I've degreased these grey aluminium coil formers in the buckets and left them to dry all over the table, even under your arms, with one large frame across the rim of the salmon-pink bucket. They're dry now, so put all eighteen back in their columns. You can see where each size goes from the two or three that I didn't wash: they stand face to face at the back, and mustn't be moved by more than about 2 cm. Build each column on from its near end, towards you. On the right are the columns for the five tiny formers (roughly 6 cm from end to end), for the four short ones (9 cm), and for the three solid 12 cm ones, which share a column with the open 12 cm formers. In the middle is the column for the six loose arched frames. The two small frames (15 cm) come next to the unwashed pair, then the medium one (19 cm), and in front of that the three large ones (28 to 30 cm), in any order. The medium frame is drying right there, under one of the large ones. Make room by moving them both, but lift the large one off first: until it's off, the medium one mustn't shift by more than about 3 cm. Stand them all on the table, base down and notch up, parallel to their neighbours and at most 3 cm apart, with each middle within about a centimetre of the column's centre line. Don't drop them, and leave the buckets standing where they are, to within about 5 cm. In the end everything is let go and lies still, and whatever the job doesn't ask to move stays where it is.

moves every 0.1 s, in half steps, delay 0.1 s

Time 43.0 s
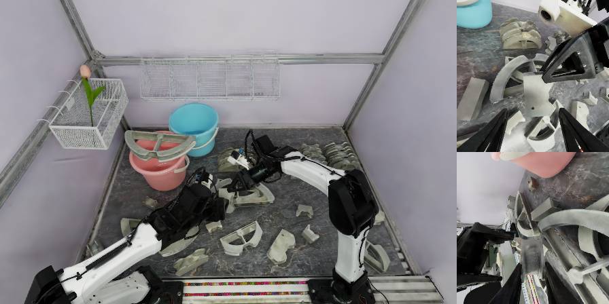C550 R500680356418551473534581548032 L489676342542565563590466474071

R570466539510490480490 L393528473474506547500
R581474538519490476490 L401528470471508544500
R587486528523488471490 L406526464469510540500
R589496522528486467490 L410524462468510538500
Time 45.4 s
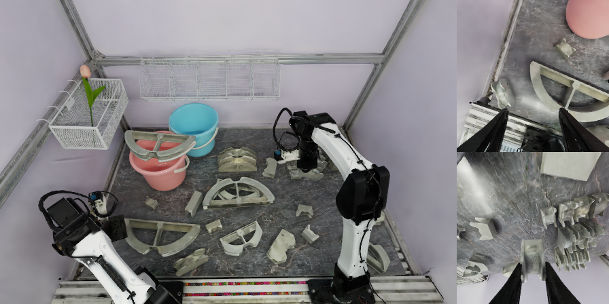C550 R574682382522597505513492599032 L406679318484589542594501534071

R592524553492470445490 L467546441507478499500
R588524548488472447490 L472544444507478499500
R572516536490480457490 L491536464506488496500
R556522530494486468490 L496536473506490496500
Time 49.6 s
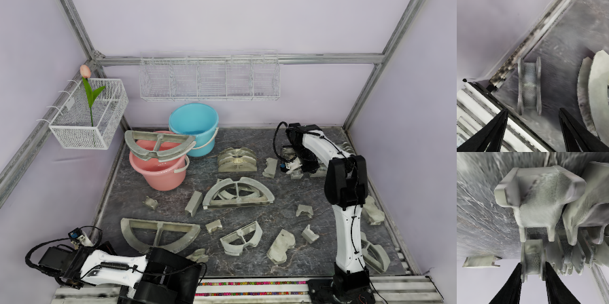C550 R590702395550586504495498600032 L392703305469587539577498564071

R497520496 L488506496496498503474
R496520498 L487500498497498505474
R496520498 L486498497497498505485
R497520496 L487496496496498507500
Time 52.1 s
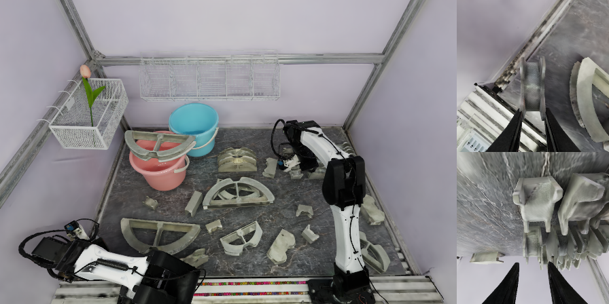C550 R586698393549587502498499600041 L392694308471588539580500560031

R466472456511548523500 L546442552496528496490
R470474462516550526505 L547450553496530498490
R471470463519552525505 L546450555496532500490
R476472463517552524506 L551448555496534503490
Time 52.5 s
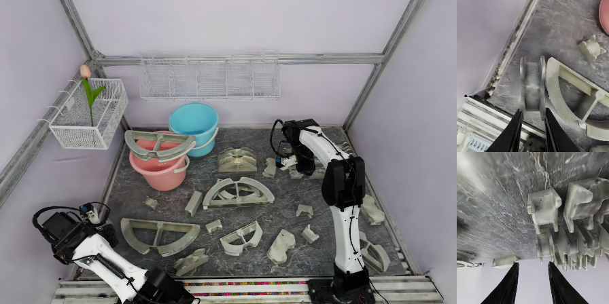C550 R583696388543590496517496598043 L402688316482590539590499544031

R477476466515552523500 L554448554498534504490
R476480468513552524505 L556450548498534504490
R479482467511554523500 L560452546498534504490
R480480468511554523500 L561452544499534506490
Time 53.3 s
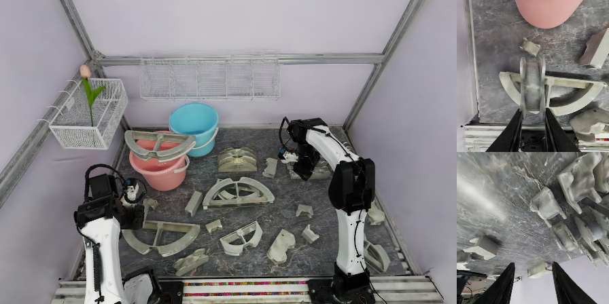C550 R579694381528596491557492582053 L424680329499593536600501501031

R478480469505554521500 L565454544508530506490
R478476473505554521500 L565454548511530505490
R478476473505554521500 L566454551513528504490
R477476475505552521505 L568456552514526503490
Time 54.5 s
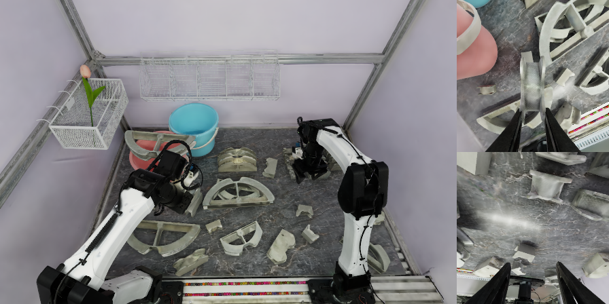C550 R574691372500598482597505524064 L463673341514594531585504447031

R473472478496554518500 L594468545520516492490
R474472476495554520500 L596470541520516492490
R474470476493554519500 L597470539519516489490
R473470478493554519500 L598472536519514489490
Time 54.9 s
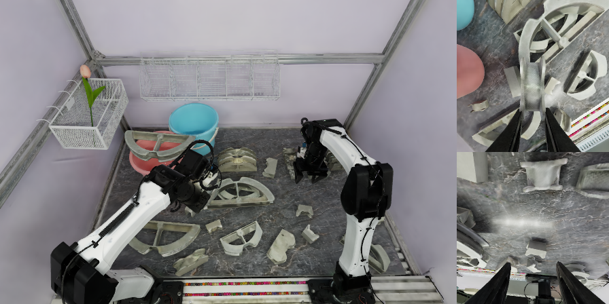C550 R572690370491598480600510501064 L477674342519594530578505437031

R473468478491554518500 L599472534517514488490
R471470477491554518500 L602474529517514488490
R471468477488554519500 L603474527517512488490
R471468477488554519500 L603476522516512486490
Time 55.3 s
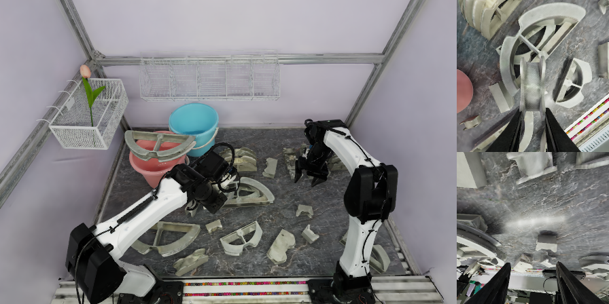C550 R570688367481596479596514477064 L491676342522593528571504429031

R472466479487554518500 L604478521516512486490
R473466478487554518500 L604480521516512486490
R471466477485554517500 L606480520516512486490
R472466475482552518500 L609482519514510485490
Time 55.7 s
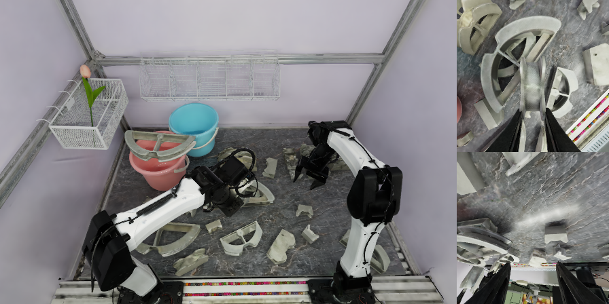C550 R568686364472593478588516454064 L504678340526593526564504423031

R470466479482552518500 L610484517514510485490
R471466477480552517500 L608488516514508485490
R470466474479552516500 L606490515513508487490
R471464472479550516500 L607494518513508487490
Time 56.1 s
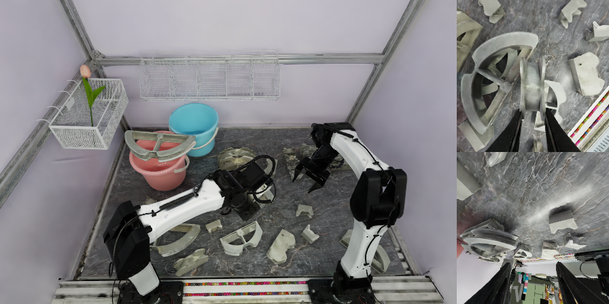C550 R566684361463590477574514435064 L518682338528593524558503418031

R474464471479546516500 L604496521512508486490
R478470478484536514500 L580488522512504486490
R479474479485530513500 L571488524512502486490
R479478479486524511500 L565486526512502486490
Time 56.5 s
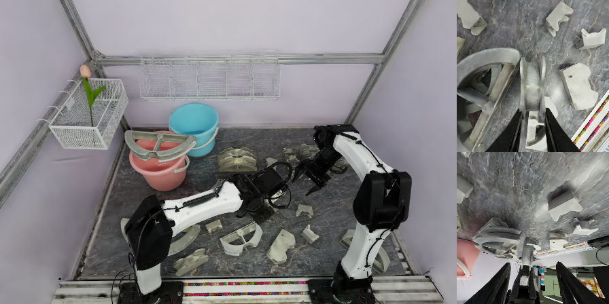C550 R564682359456587477562510422064 L528687338529593522553503416031

R480480477487522512500 L567488527512502486490
R482480478488520510500 L565488526511504487490
R484478483493516510500 L554482522511502487490
R484484487496512507500 L547480523511502487490
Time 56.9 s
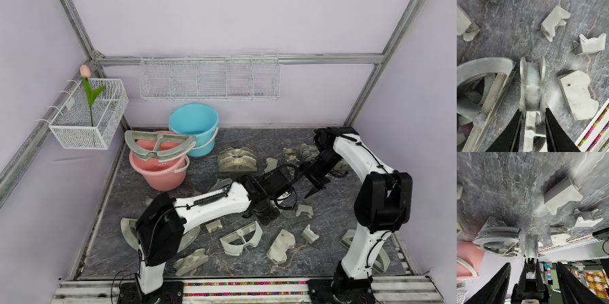C550 R563682356453585475555505416064 L533690338530593522552503415031

R485488486498508508500 L542480523511500487490
R483492485501504507500 L544482524510500489490
R483494489503504508500 L546484525510502489490
R483494494504504506500 L545484522510502489490
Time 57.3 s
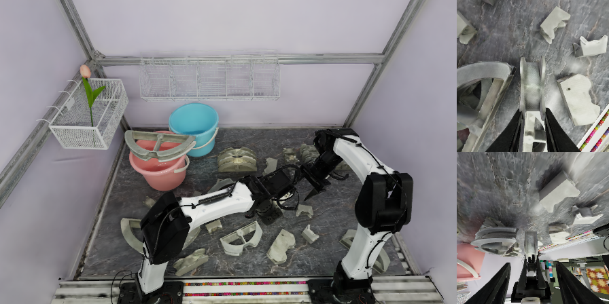C550 R562683354452584473552503415064 L536692339530593521552503414031

R480496495504502506500 L543484521510502489490
R482492496505502507500 L539480520510502489490
R484490496505502507500 L537476521510502489490
R486486497505504507500 L533474519510500489490
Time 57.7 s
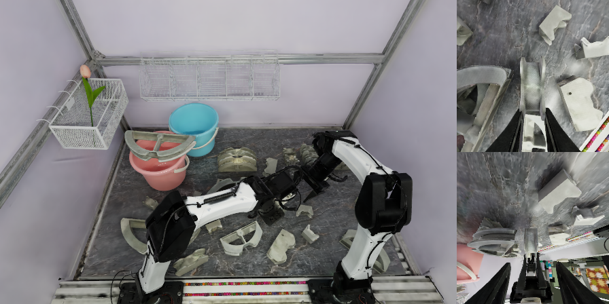C550 R562685353453584473553502415064 L537694340529593521551503414031

R485484499505504507500 L533472519510500489490
R485484499505504507500 L531472518510500489490
R486484497504504506500 L529474519510500489490
R487484498504502506500 L523478516509500491490
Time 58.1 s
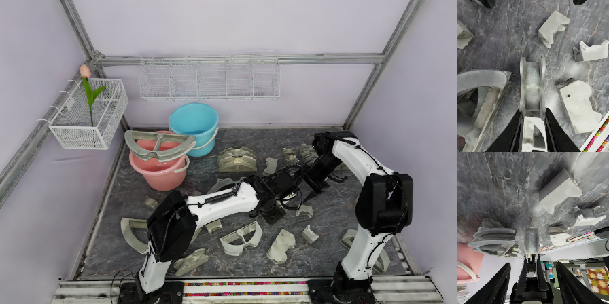C550 R561684353452584474552504415064 L539693340530593522551503414031

R491490500 L516484513508500493490
R496496500 L510492507504500496490
L504496504
hold
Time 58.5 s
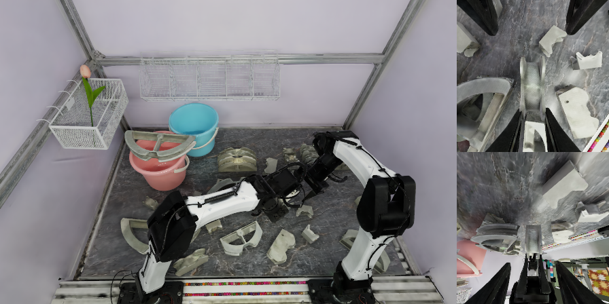C550 R560683353450583476551506414064 L541691342533591525552504414031

hold
hold
R496518500
R490536502499502497500
R482544500
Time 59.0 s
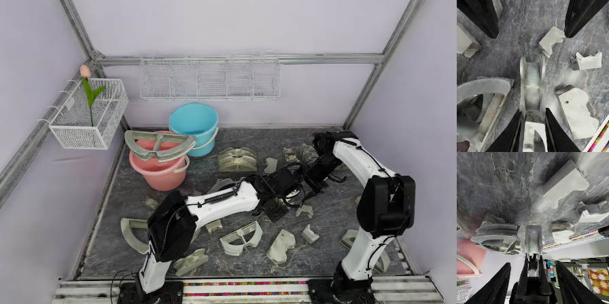C550 R560683353450583476551506414064 L541690342534591525552504414031

R479542503
R479536505504504500500
R483530507504504500500
R487522507504504500500
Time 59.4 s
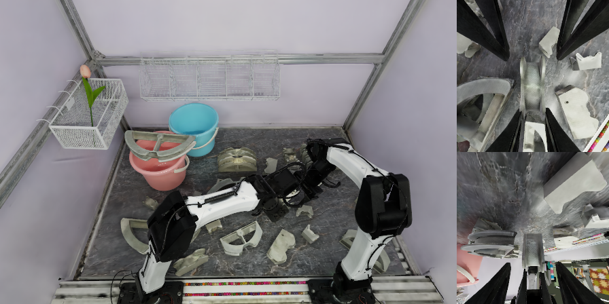C550 R557690351450583474551504414064 L542690342534591525552504414031

R491514504
R493512501502500501500
R494510495
R494510495
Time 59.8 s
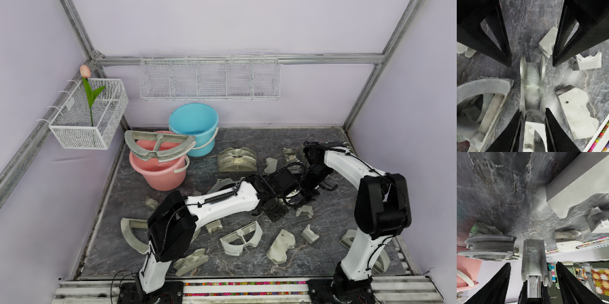C550 R555693351450583475551504414064 L542690342534591525552504414031

R495510493500498500500
R497504496500498500482
R497500501502500501482
R499500502502500501489
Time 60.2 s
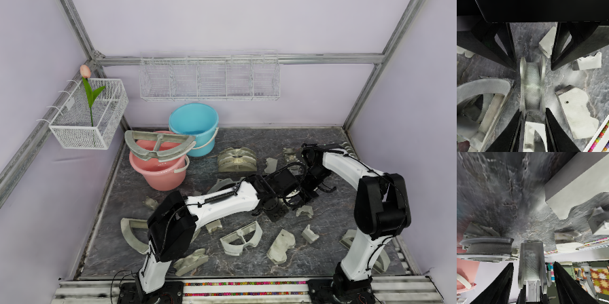C550 R554694350450583474551504414051 L542690342534591525552504414031

hold
hold
hold
hold
R500498500500500500460
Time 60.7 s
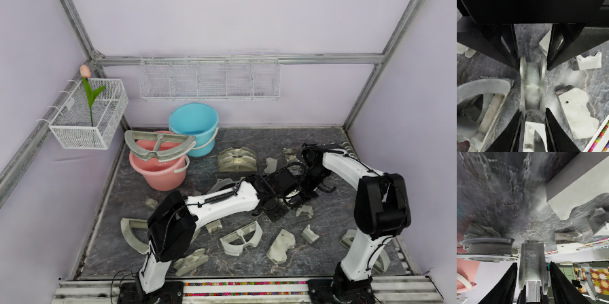C550 R554695350450583474551504414046 L542690342534591525552504414031

R500498500500500500460
R498496499500500500470
R496494498499500502469
R495490497498500504469 L501500498500500500527
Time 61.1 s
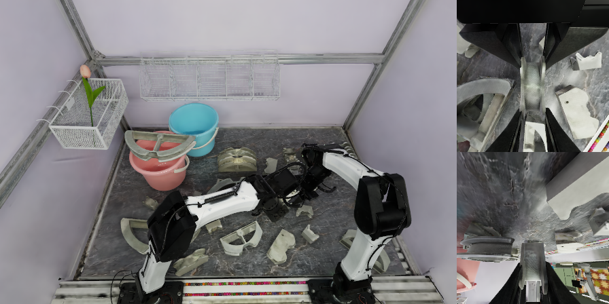C550 R554695350450583474551504414032 L542690342534591525552504414031

R493488496 L501500498500500500527
R495488497 L500502500500500500524
R495488497 L490512493497500505500
R496490498 L479510487496500509500
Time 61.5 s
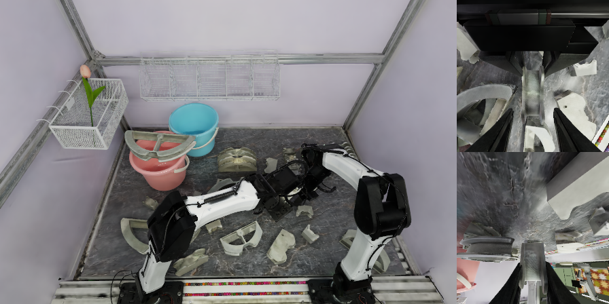C550 R554695350450583474551504414032 L544688343537589527552504415057

R496492500 L476502486496500509500
R506500505 L470488480496500509500
R517508511 L467470477496500509500
R539506520497506501490 L461456467491496509500
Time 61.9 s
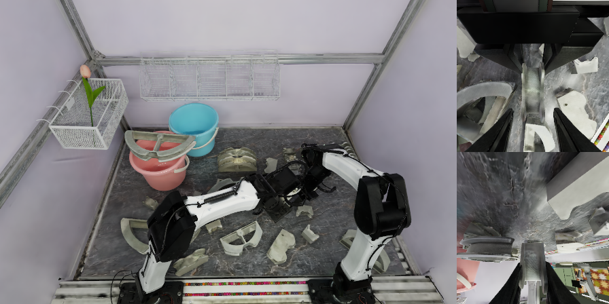C550 R554695350450583474551504414032 L543689343536590526552504414057

R560504528494508499490 L460444460488494510500
R575498533493512496490 L467452450482486513500
R581488534491514496490 L472470439474482516500
R581480530491518496490 L479498436470478521508
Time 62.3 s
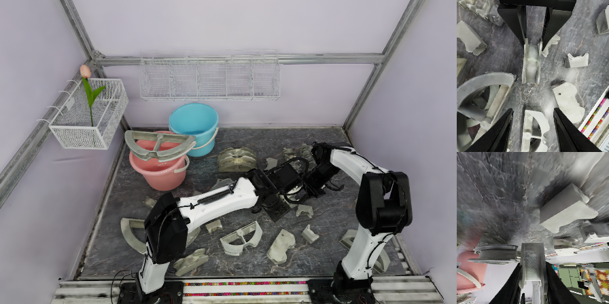C550 R563695355449583478545504411032 L540681339533591524554503416057

R580478524490520497490 L482526437467476526508
R580480518488522496490 L485550441467474530510
R580480513488522496490 L487560442468474533506
R583482513488522496490 L487556442469474531510
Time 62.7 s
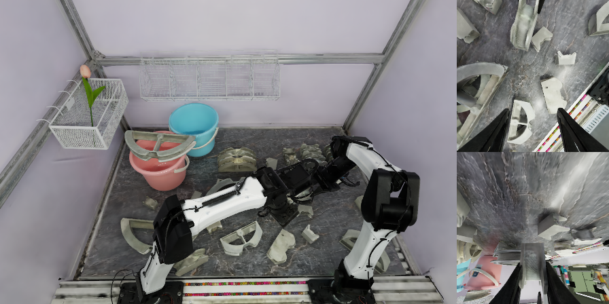C550 R575693360449585484535503406032 L542678333528594518561497420067

R583482513489524499490 L488546443471474530507
R582486514489524499490 L487544445474474530511
R581490516489524499490 L485546445476476530507
R578498523489522499490 L481552444478476531510
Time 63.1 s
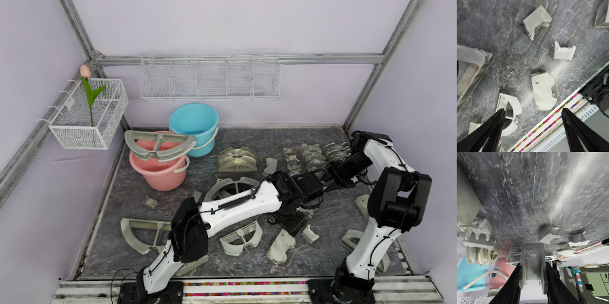C550 R591690365450586492519502402032 L545683326517598509570494428081

R574504530488522501490 L480552445479476532507
R563516543492518503490 L481552453482478531500
R550524547495514502490 L483550458484482528500
R528522534495510502490 L478540469488486523500
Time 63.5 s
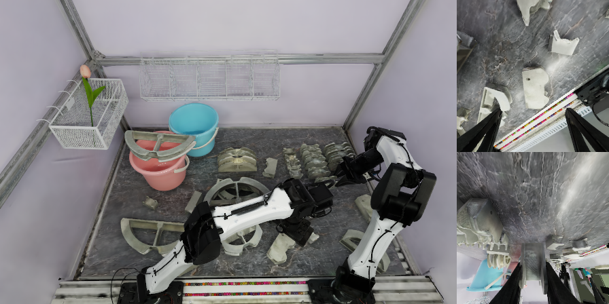C550 R603691371451587497508502400032 L547688320510599504576495435089

R517526529495506502490 L480540477491490518500
R513528529496504503490 L484536483495494515500
R513530531499502502490 L489540486496496513500
R513532529 L487544485496498513500
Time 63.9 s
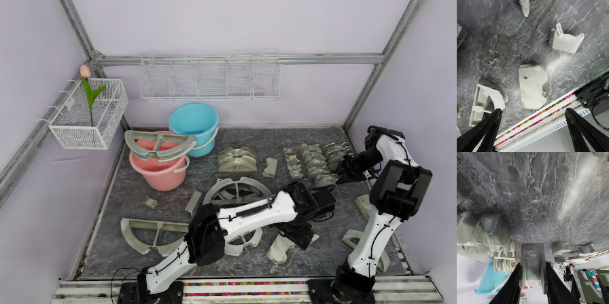C550 R605695376451587498506501400032 L548691318507600502578496438089

R510522521 L487546487495498515500
R505518516 L479546487494498517500
R503518513 L476546486494500517500
R502520510 L473544487494500517500
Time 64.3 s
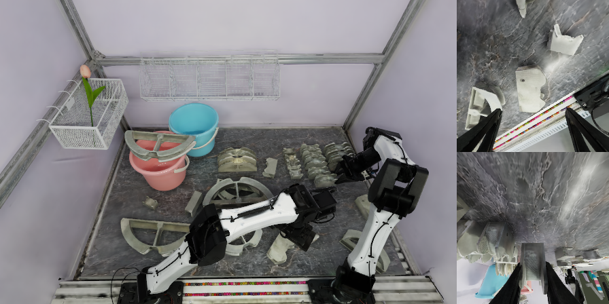C550 R606698378451587498506501400032 L549692318508600502578495438089

R501526507 L471544486494500517500
R498530504494500504490 L471538486494500517500
R497530501493500505490 L473536487494500517500
R496526498491500504490 L473530487495500515500
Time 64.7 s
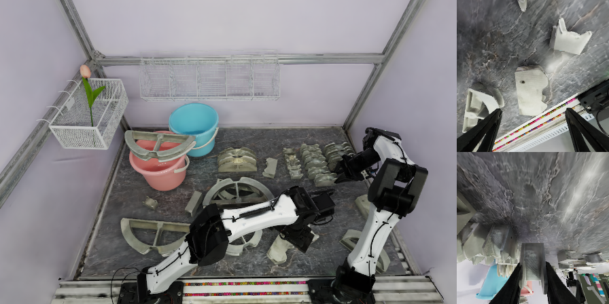C550 R607700380452588500506503400032 L548695318506600502578496438089

R496520498493500505490 L473530487495500515500
R496516498493500505490 L473528487495500515500
R496514498494500504490 L473524487495500515500
R496512498494500504490 L473524487495500515500
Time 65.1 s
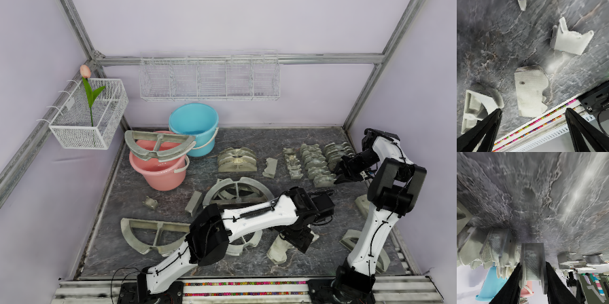C550 R607701380452587499506502400032 L548696318506600502578496438089

R496510498496500504490 L473524487495500515500
R496508498496500504490 L477522488496500513500
R496502498 L481516488496500512500
R497496501 L487512491498500508500
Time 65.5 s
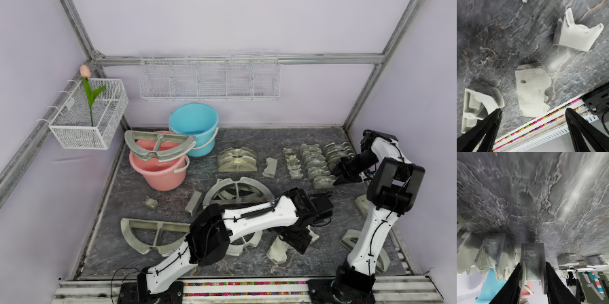C550 R607703380451587497506500400032 L547698317504600501578498438089

R497492501 L491508496499500506500
R497492501 L494506499
R496496498
R496498498
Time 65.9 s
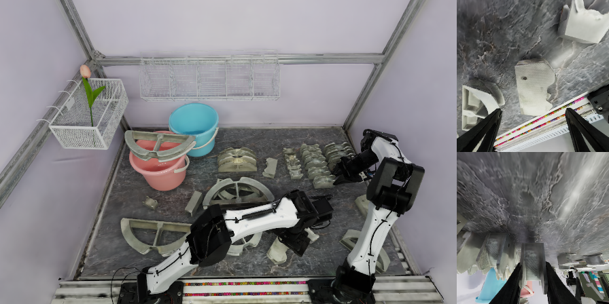C550 R607703380451587497506500400032 L545699316500600500578500437089

L503498504
L503498504
L503498504
L503498504
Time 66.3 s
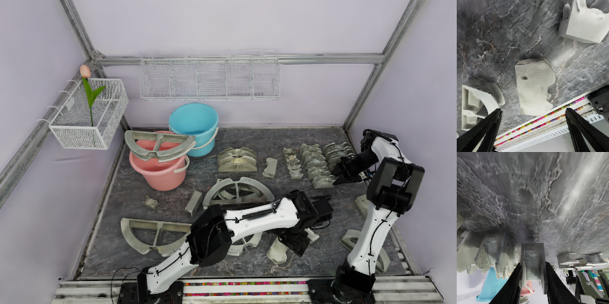C550 R607703380450586497505500400032 L545699316500600500578500438089

L503498504
L503498504
L503496504
L503496504
L504496502
L502496501
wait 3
R499508502 L501512498499500497500
R499514506 L503524495497500496500
R500522509 L504538497
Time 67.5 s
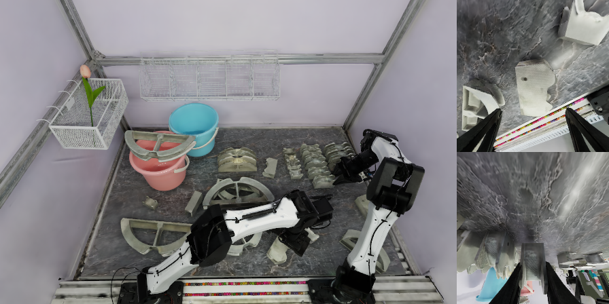C550 R607703380450586497505500400032 L545700316500600500578500438089

R500526509 L505538498
R501524512503500499490 L509532500499500493500
R501520512 L510528498499500493500
R500516509 L506522496498500495500
